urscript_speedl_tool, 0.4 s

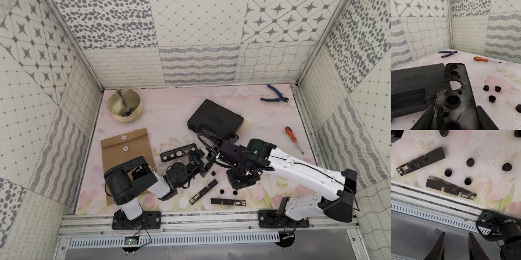R 141 792 232, -6 100 -8, 95 8 30, 28. L 47 841 376, 76 4 65, 65 5 -76, 49. Camera 977, -2 86 51, 100 2 0

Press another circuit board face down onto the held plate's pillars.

speedl(in_tool([-0.004, -0.025, 0.116, -0.07, 0.05, -1.16]), a=5) # right
rq_move(155) # right
speedl(in_tool([0.000, 0.003, 0.000, 0.00, 0.00, 0.00]), a=5) # left
rq_move(187) # left
